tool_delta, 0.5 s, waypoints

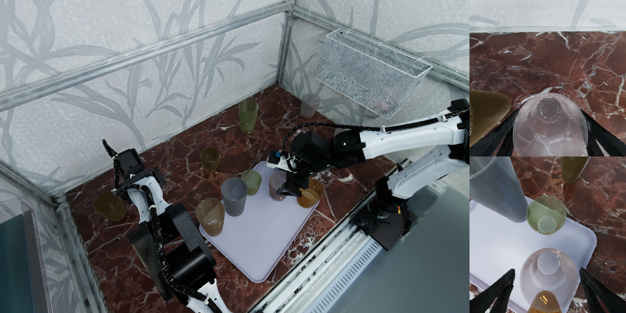R 157 654 394, -55 83 11, 20 0 98, 94. L -311 679 386, -36 82 45, 79 0 62, 83. Camera 759, 0 80 60, 100 0 0

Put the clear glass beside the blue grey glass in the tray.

R568609468485513519501 L507541340498500502495
